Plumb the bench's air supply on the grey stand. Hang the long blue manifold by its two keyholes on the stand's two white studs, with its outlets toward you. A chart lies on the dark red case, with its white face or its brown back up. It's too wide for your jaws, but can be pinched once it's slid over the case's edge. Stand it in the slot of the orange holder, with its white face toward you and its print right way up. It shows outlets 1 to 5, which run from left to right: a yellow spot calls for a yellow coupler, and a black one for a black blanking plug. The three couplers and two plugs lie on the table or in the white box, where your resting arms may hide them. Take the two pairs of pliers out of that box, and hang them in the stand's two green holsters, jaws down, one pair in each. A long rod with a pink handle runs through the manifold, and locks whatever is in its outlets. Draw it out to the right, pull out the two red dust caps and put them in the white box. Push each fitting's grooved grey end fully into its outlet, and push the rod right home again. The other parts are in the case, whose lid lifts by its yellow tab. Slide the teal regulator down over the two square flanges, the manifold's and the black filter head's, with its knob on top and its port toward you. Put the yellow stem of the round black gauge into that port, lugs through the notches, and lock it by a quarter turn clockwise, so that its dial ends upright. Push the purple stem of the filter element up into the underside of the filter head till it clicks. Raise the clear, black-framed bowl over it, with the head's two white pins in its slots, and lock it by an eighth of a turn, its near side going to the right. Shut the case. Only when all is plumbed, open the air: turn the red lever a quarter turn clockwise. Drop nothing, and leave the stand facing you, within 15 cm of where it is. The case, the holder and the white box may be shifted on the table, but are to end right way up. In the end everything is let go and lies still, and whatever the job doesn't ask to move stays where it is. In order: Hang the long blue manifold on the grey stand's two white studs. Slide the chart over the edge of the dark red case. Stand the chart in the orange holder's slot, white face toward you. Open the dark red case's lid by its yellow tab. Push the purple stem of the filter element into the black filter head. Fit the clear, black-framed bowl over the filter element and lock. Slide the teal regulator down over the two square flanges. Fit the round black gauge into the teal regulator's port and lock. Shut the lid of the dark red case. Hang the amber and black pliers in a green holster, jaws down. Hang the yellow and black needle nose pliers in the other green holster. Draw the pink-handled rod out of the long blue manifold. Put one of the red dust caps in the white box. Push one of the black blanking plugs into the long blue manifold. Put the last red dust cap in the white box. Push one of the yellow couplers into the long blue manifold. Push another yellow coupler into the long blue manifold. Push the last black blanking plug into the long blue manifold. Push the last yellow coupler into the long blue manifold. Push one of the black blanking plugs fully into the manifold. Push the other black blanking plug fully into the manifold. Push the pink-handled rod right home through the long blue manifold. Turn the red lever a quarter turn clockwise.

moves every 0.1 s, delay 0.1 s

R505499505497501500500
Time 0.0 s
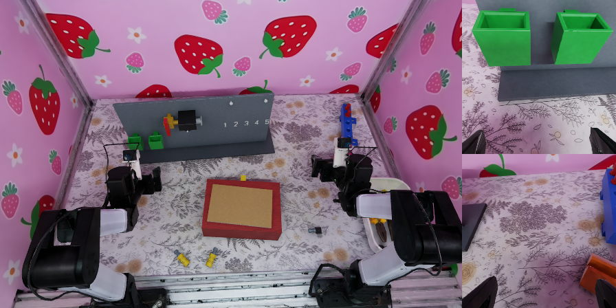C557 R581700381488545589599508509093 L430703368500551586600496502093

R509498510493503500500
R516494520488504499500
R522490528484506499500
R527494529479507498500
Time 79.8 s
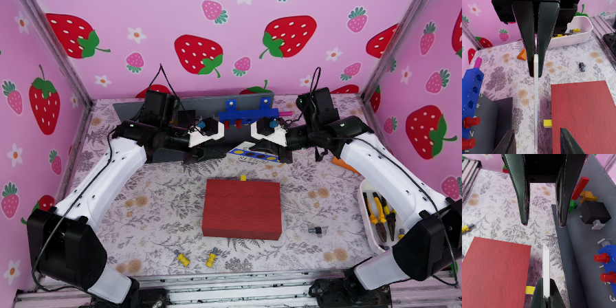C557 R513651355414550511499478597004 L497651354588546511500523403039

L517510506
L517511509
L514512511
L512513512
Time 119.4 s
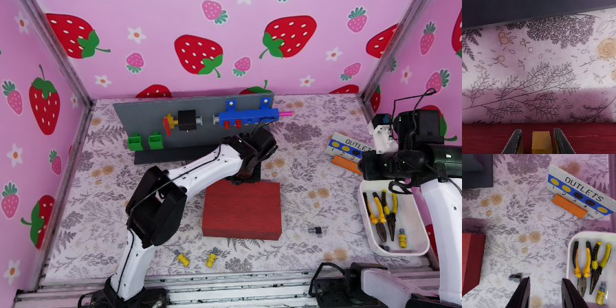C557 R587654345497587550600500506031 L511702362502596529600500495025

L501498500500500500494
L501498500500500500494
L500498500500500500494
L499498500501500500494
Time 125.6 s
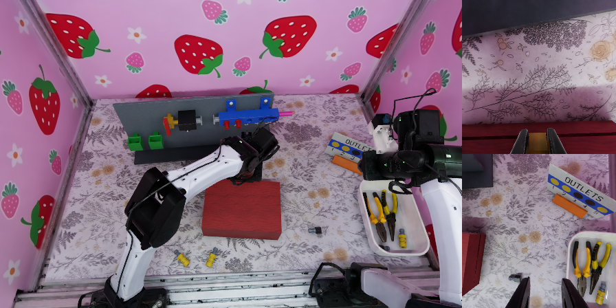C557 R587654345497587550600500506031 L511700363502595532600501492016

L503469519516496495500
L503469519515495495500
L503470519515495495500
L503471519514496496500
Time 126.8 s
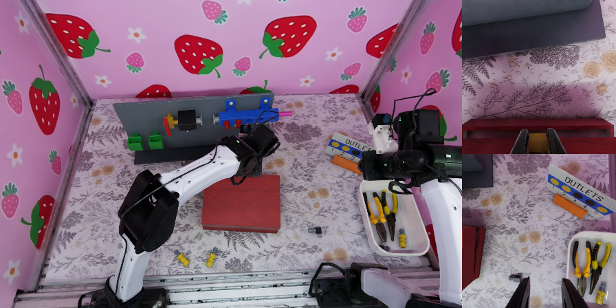C557 R587654345497587550600500506031 L511693367502590544600500495016

L505497503
L505497502
L504498501
L504498501
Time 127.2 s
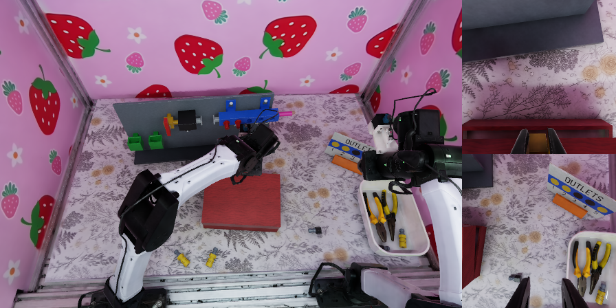C557 R587654345497587550600500506031 L511693367502589545600500496016

L504498500
L504499500
L504499499
L503499499
L503499499
L503499499
L503499499
L503499500
L503499500
L503499500
L503499500
L502495496
L501491493502500499500
L500480485505501500500
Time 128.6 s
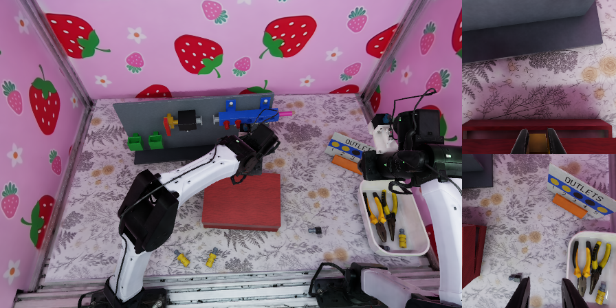C557 R587654345497587550600500506031 L511692368503589546600499496016

L498471476508501501500
L496466466510501502500
L494465461511500502500
L493470457510500503500
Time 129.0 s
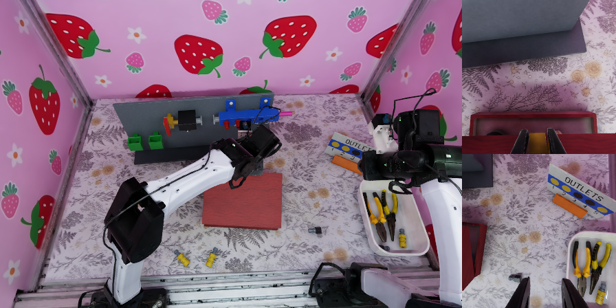C557 R587654345497587550600500506031 L511680362505582557600497495016

L493475455509500504500
L492482453507500505500
L492486451506499505500
L493494460503500505500
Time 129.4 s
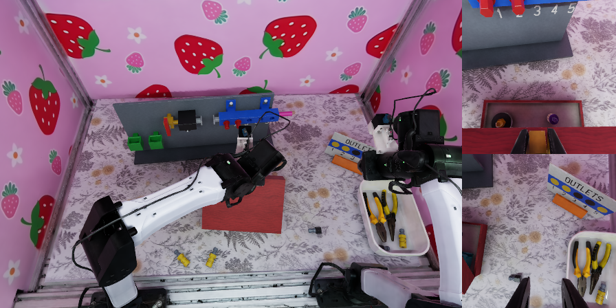C557 R587654345497587550600500506031 L511669351506574567600496496016

L492498457501500506500
L500500500500500500507
L500500500500500500500
L499514499497502505500
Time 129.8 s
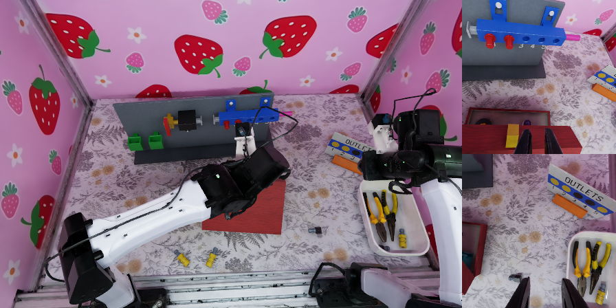C557 R587654345497587550600500506031 L516648352519556581596471497011

L497532487492504513507
L495547481488505519500
L494555480486506522500
L494557480485506522507
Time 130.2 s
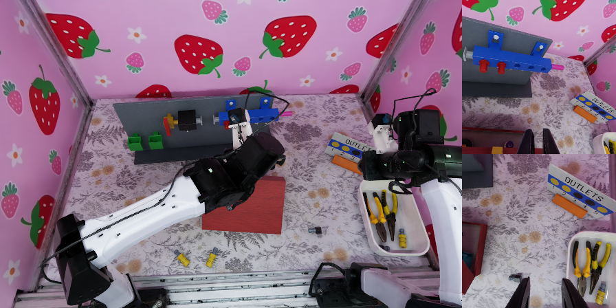C557 R587654345497587550600500506031 L516641354522549584593463497008

L494558479485506523500
L493557480485506523500
L491555482485505522507
L488549485487504520500
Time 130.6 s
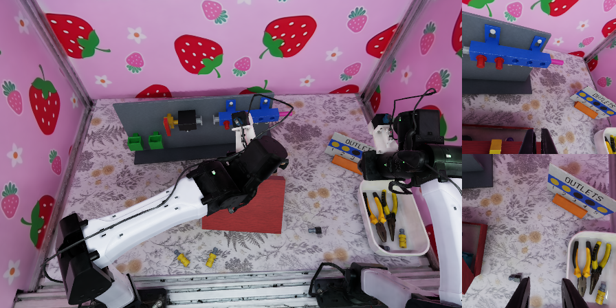C557 R587654345497587550600500506031 L518647352522553582595468496005

L485536488489502517500
L486522490492501512507
L488512492495501509500
L490508494496500507500
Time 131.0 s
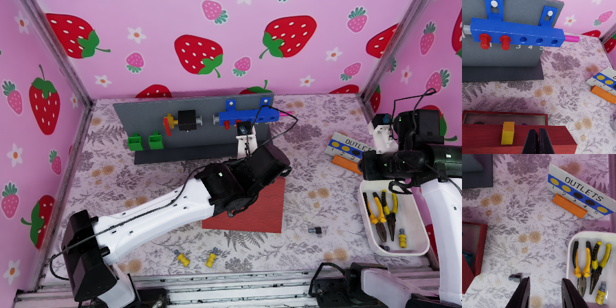C557 R587654345497587550600500506031 L516654350518561577597477496001

L492505496498500505507
L495502498499500503500
L497500499
L499498500
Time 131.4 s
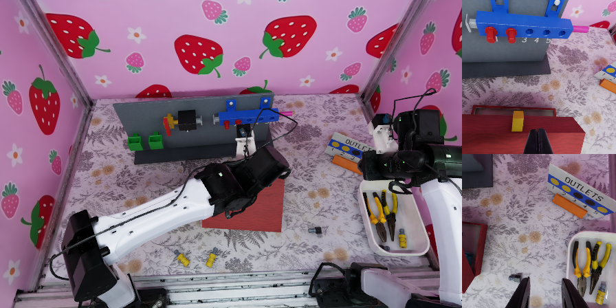C557 R587654345497587550600500506031 L514656349515564575598482496000

L500497500
L500497500
L500497501
L499497501
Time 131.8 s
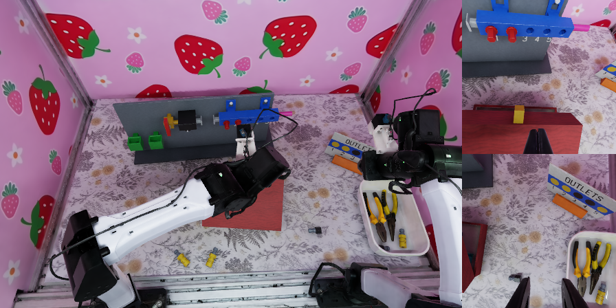C557 R587654345497587550600500506031 L514656349515564575598482496000

L499497501
L500497501
L500497501
L500498501
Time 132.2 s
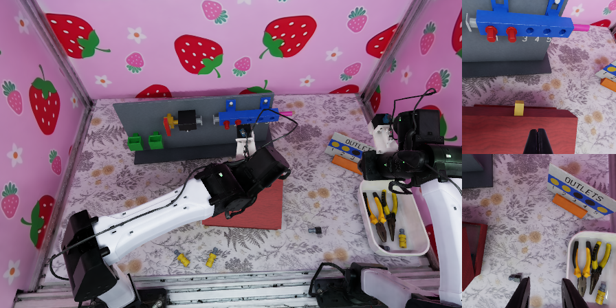C557 R587654345497587550600500506031 L514656349515564575598482496000

L500498501
L500498501
L500498501
L500498501
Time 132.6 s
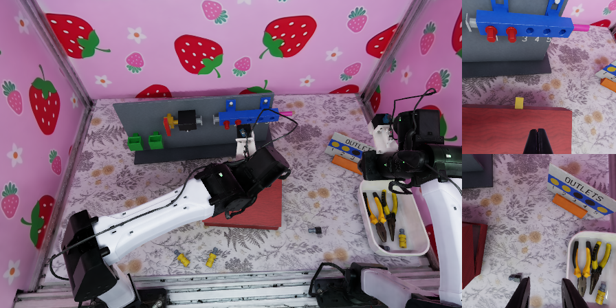C557 R587654345497587550600500506031 L515656349515564575598482496000

L499498501
hold
hold
hold
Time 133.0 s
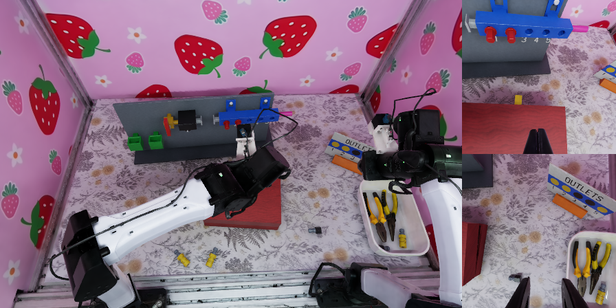C557 R587654345497587550600500506031 L515656349516564576598481496000

hold
hold
hold
hold
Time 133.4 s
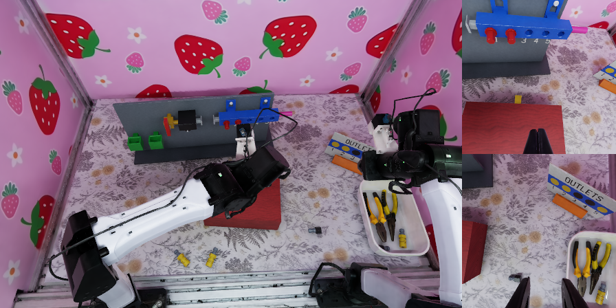C557 R587654345497587550600500506031 L515655349516563576598481496000

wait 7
L499507503496500502500
L498514507493500504500
L497532515484502508500
L497549523475504513500
L497564527470505515514
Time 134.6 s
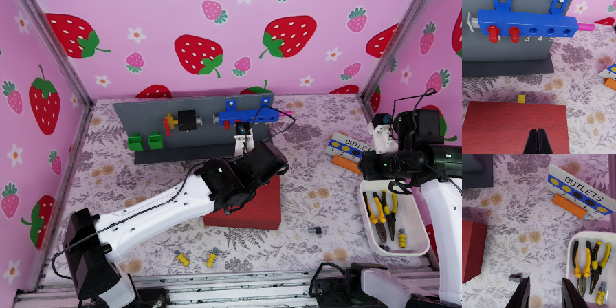C557 R587654345497587550600500506031 L513659354512570571599485498000

L497572522468507516512
L497565512473507512527
L499553507479507508520
L501545507485505505519
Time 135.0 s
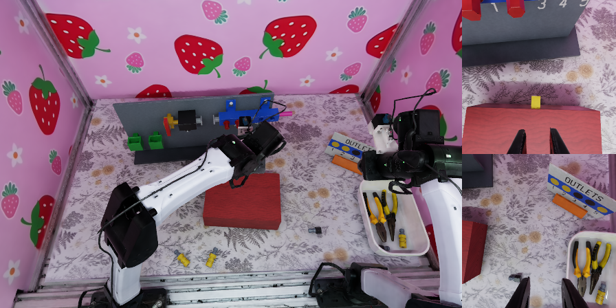C557 R587654345497587550600500506031 L511679362502586551600499497031

L504541512490504502508
L504535512493503501500
L505529510495502500500
L504521505496501499500
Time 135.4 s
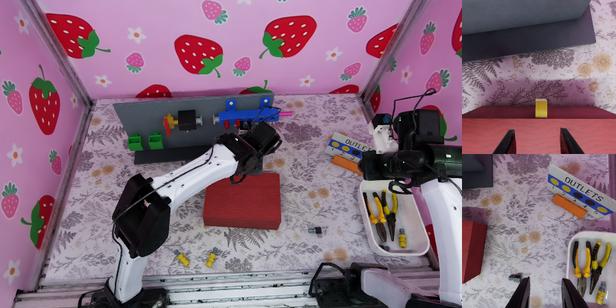C557 R587654345497587550600500506031 L511687365502589546600501495039

L504518501496501500500
L502518500495501500500
L501517499495501501500
L501518499495500501500
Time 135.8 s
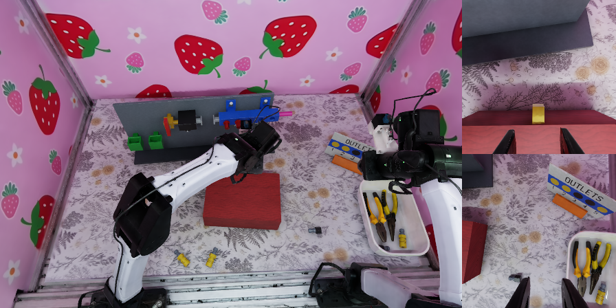C557 R587654345497587550600500506031 L511687366503588547600499494039

L500518499495500501500
L500516499495500501500
L500509499497500500500
L500502499
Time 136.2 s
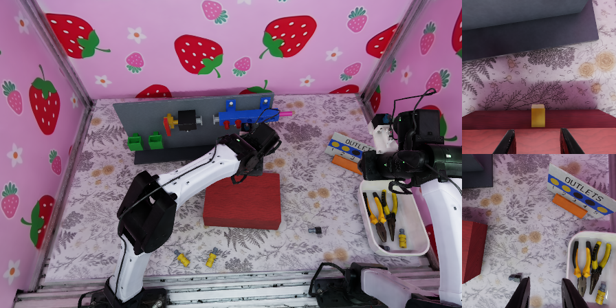C557 R587654345497587550600500506031 L511691366502590543600500494039

hold
hold
L500498500
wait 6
L499501501
L500504503
L500511506
L500516509
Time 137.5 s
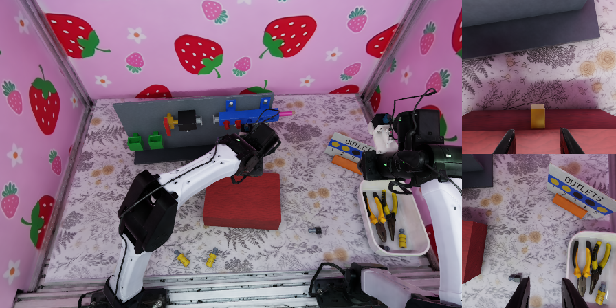C557 R587654345497587550600500506031 L512692366503590543600500494039

L500519510
L500521509
L502520507
L502518506
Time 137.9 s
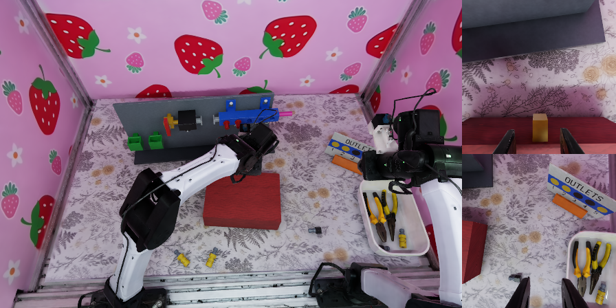C557 R587654345497587550600500506031 L511695369503590544600499495039

L502516506
L501515505
L501514504
L501515504
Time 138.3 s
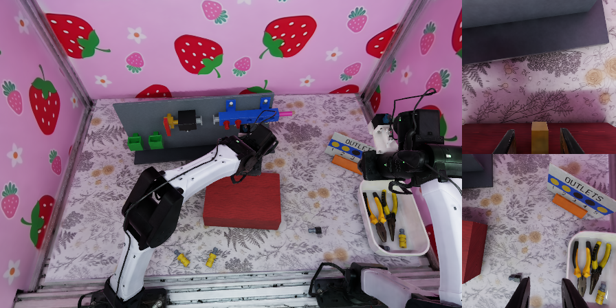C557 R587654345497587550600500506031 L511697370503590544600499495039

L501513503
L501512502
L500510501
L500509501
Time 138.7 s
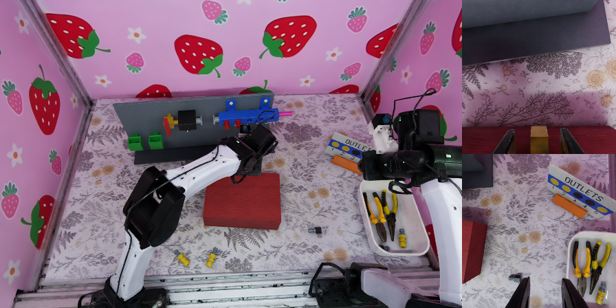C557 R587654345497587550600500506031 L512698370503590544600499495039

L500509501
L500509501
L500509501
L500506500
L500503500
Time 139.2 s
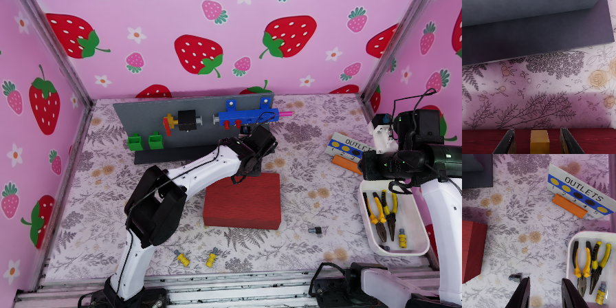C557 R587654345497587550600500506031 L512701371503590543600500494039

hold
hold
L500500499500500500495
L500500499500500500495
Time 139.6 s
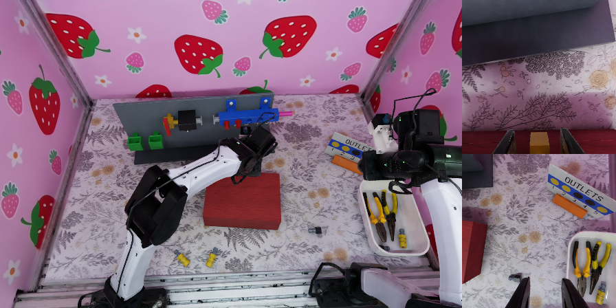C557 R587654345497587550600500506031 L512701371503590543600500494038

L500500499500500500493
L500500499500500500493
L500499499500500500493
L500499499500500500493
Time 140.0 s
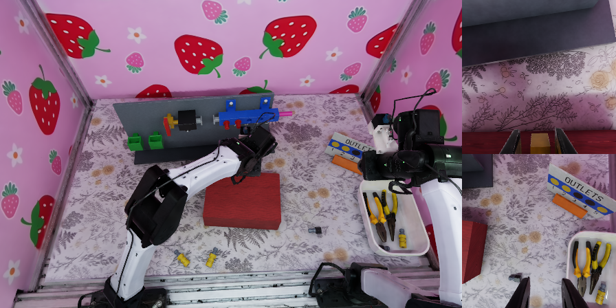C557 R587654345497587550600500506031 L512701371503590544600500494028

L500499498500500500493
L500499499500500500493
L500499498500500500493
L500499498500500500493
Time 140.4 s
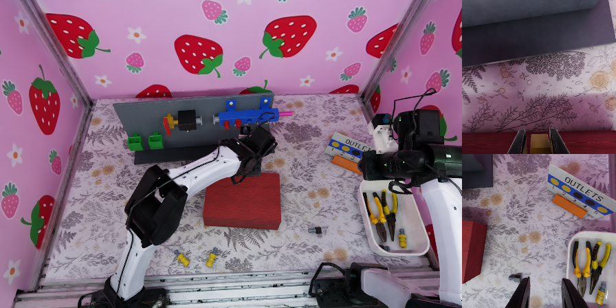C557 R587654345497587550600500506031 L512701371504590544600499494018

L499499498500499501493
L498499498500499501493
L497499499500499501495
L497499499500499501495
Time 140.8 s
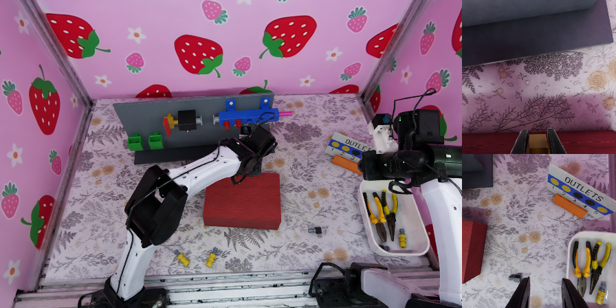C557 R587654345497587550600500506031 L512701371504590544600499494016

L497499499500499501506
L498499499
L498499500
L497499500
L497499500
L498499500
hold
L498499500
L498499500
L498499500
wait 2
L499497498501500501500
L500495497502500500500
L499488494505500500500
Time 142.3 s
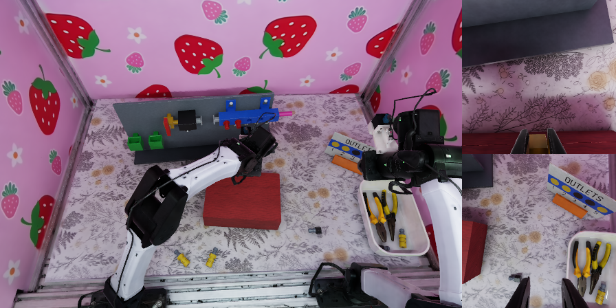C557 R587654345497587550600500506031 L512701371503589545600499494016

L498482493507500500500
L497477490509500500500
L497475488510500500500
L497471485510500500500
